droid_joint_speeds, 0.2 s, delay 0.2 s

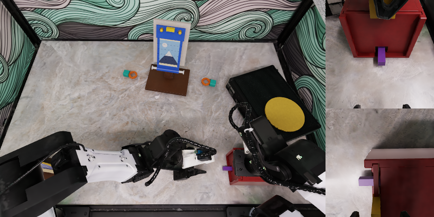R joints 27 53 39 -65 5 28, 150 -247 104, 22 0 -98, -1 -100 0, 37. L joints -62 110 46 31 24 15, 155 -137 58, 0 -87 -50, -100 0 1, 40. Camera 11 -5 708, 47 -1 -88, 0 -100 1

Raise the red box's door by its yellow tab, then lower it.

[-0.02, -0.01, 0.23, -0.24, 0.00, -0.01, 1.00, 0.00, 0.00, 0.00, 0.00, 0.00, 0.00, 0.58]
